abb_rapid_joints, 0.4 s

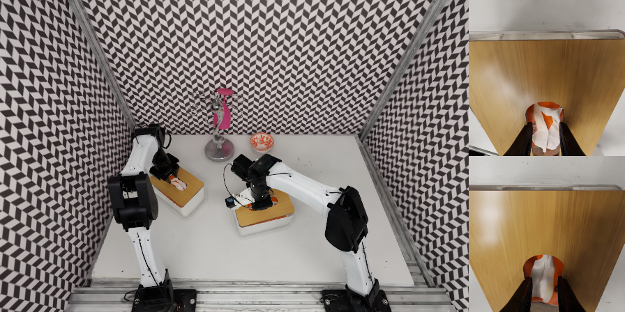R joints 48 120 109 -76 5 -57, 293 -6 113, 9 -3 -100, 96 25 7, 28. L joints 6 121 109 -78 7 -46, 409 330 112, 1 -12 -99, 79 -61 9, 28. Camera -118 69 890, 63 1 -77, 0 -100 -1
T_ROB_R: MoveAbsJ [47.6,120.2,108.7,-75.7,4.9,-57.4], vmax, fine, tool0;
T_ROB_R: g_MoveTo 27.8;
T_ROB_L: MoveAbsJ [6.2,120.6,109.3,-78.0,6.9,-45.6], vmax, fine, tool0;
T_ROB_L: g_MoveTo 27.9;

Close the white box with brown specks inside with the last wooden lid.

T_ROB_R: MoveAbsJ [47.8,119.8,107.9,-75.0,5.3,-57.2], vmax, fine, tool0;
T_ROB_R: g_MoveTo 37.1;
T_ROB_L: MoveAbsJ [6.4,121.0,110.1,-78.6,6.9,-45.3], vmax, fine, tool0;
T_ROB_L: g_MoveTo 36.9;
